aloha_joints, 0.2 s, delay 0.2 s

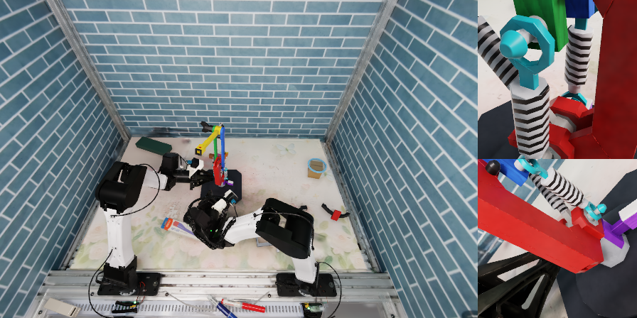R joints 69 110 55 18 64 85, 292 29 118, 96 0 -27, -21 -63 -75, 44. L joints -12 124 62 29 68 32, 409 57 82, 12 -97 -20, -99 -12 -2, 19. Camera -151 -63 861, 65 -1 -76, 0 -100 1
[-0.207, 2.159, 1.084, 0.507, 1.184, 0.556, 0.21, 1.200, 1.912, 0.952, 0.320, 1.118, 1.476, 0.48]

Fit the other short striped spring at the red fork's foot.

[-0.176, 2.135, 1.073, 0.430, 1.212, 0.604, 0.22, 1.161, 1.957, 0.952, 0.398, 1.106, 1.073, 0.49]
